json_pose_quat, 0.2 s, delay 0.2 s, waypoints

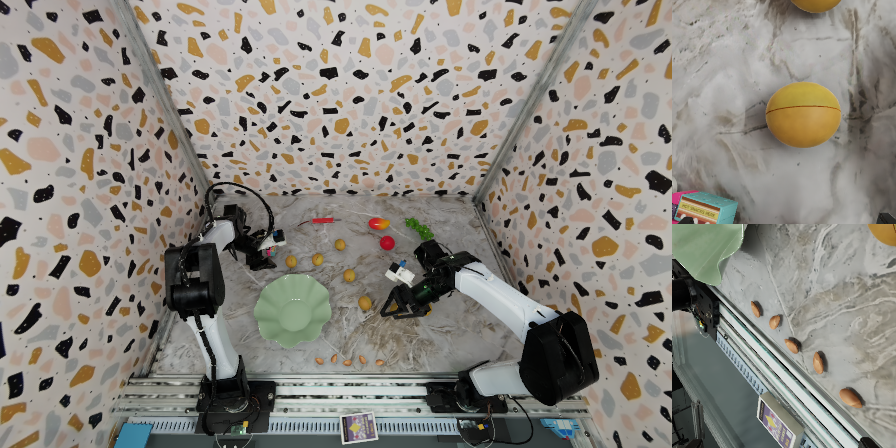R 172 -105 143, -23 71 -67, 19 -64 -75, 66. L 406 265 70, 20 -53 -82, -97 -21 -11, 78. Camera -137 54 876, 65 -1 -76, 0 -100 1
{"right": {"position": [0.172, -0.105, 0.143], "rotation": [0.403, -0.902, -0.137, 0.069], "gripper": 0.066}, "left": {"position": [0.406, 0.265, 0.070], "rotation": [0.145, 0.732, -0.613, 0.261], "gripper": 0.078}}

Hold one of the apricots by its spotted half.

{"right": {"position": [0.167, -0.102, 0.149], "rotation": [0.412, -0.897, -0.142, 0.079], "gripper": 0.065}, "left": {"rotation": [0.147, 0.730, -0.614, 0.262]}}
